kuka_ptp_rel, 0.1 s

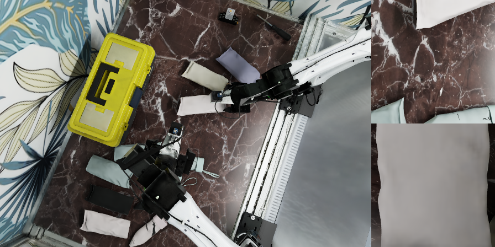R joints 39 71 36 -24 8 12, 240 -139 65, 46 21 -86, 41 -91 0, 52. L joints -23 108 105 -70 25 59, 355 78 193, 5 -48 -87, -100 -7 -2, 93. Camera 312 72 909, 4 -11 -99, -94 -35 0

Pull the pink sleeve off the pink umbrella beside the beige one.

R: PTP_REL {A1 -1.56, A2 0.27, A3 0.56, A4 -0.34, A5 -3.30, A6 -4.73}
R: GRIP(11.6)
L: PTP_REL {A1 0.22, A2 1.21, A3 1.21, A4 -1.77, A5 0.89, A6 3.81}
L: GRIP(94.1)
